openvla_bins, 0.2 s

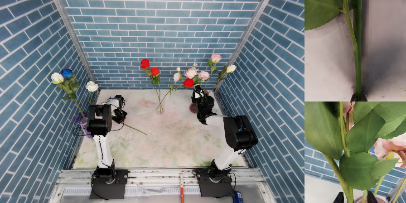R 325 -85 909, -1 -78 63, 93 -23 -28, 28. L -243 163 993, -1 65 76, 57 -62 54, 4. Camera 876, 1 -65 -76

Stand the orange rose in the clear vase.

128 133 123 128 128 128 79 128 122 121 128 128 128 0
